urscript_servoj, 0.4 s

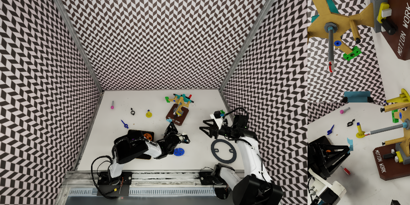R joints -21 57 42 -46 -68 -46, 242 -227 211, 50 79 -35, 78 -59 -20, 56. L joints -68 113 48 52 -57 92, 300 -50 120, 98 -17 -14, -10 24 -97, 18. Camera -120 56 881, 63 1 -78, 0 -100 -2
servoj([-0.3635, 0.9897, 0.7375, -0.7981, -1.1839, -0.8094]) # right
rq_move(98) # right
servoj([-1.1802, 1.9684, 0.8409, 0.9043, -1.0021, 1.6105]) # left
rq_move(204) # left

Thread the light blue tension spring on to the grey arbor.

servoj([-1.1678, 2.0681, 0.9409, 1.1523, -1.0479, 1.6216]) # left
rq_move(255) # left
